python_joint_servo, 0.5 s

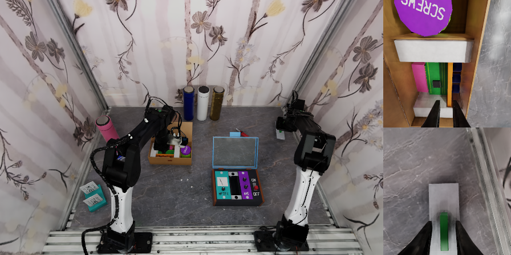R joints -17 138 113 -37 -2 -3, 557 -469 43, 47 -11 -88, -24 -97 -1, 32. L joints -18 118 100 -72 1 72, 379 178 95, 1 0 -100, -100 3 -1, 17. Camera -116 62 882, 62 -2 -78, -1 -100 1
right.servo_j([-0.304, 2.405, 1.980, -0.642, -0.035, -0.053])
right.gripper.move(0.032)
left.servo_j([-0.318, 2.057, 1.751, -1.255, 0.018, 1.260])
left.gripper.move(0.017)

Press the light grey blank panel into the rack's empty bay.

right.servo_j([-0.301, 2.412, 1.973, -0.626, -0.033, -0.047])
left.servo_j([-0.318, 2.035, 1.787, -1.311, 0.021, 1.264])
left.gripper.move(0.016)
